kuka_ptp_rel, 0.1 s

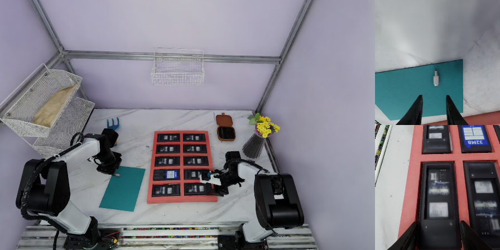R joints 5 92 42 -40 -42 -88, 223 -167 40, -6 67 -74, 100 7 -2, 55. L joints -3 94 62 -58 0 -80, 278 286 60, -1 0 -100, 97 -23 -1, 31. Camera -98 -54 862, 65 0 -76, 3 -100 3

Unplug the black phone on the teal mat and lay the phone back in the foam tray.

R: PTP_REL {A1 -0.15, A2 0.05, A3 0.02, A4 -0.08, A5 0.01, A6 -0.18}
R: GRIP(39.6)
L: GRIP(31.8)
